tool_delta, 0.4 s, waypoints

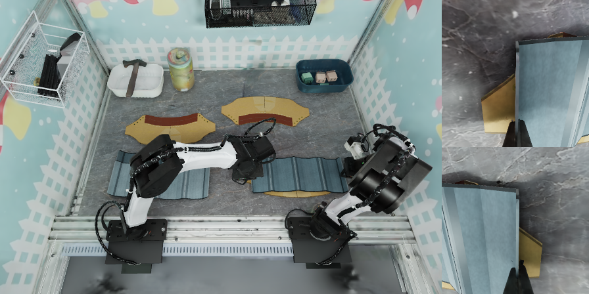R 430 867 358, -23 96 14, 97 24 0, 1. L 94 868 358, 24 96 14, 97 -24 -1, 1. Camera 902, -2 88 48, 100 2 0

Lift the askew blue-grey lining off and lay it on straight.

R499499500500500499541 L500500500501500501540
